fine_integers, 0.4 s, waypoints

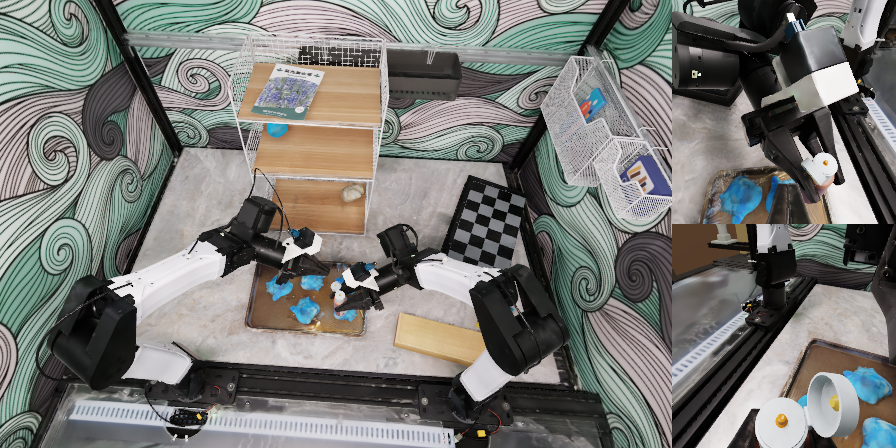R 172 -11 135, -40 88 -26, 91 41 0, 27. L 215 22 196, -12 -93 -35, -99 12 3, 0. Camera -132 -21 894, 56 3 -83, 6 -100 1
17202,-1084,13529,-10356,-15988,-7926,2741,21452,2246,19628,13779,-15163,9192,0

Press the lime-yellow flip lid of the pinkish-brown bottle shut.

17119,-1096,13792,-10297,-15970,-7936,0,21706,950,18859,13785,-15197,9380,0
